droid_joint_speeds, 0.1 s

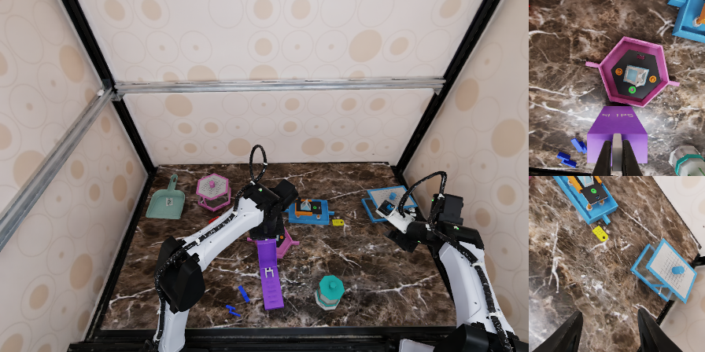R joints -17 73 64 -47 -23 -65, 329 -337 197, 60 23 -77, 70 -62 36, 51. L joints -42 114 109 -76 -9 -51, 322 47 159, 22 2 -98, 15 -99 1, 8. Camera -109 38 907, 67 2 -74, 2 -100 -1

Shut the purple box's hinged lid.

[0.00, 0.00, 0.00, 0.00, 0.00, 0.00, 0.45, -0.43, -0.49, -0.73, 0.51, -0.57, -0.34, 0.99]
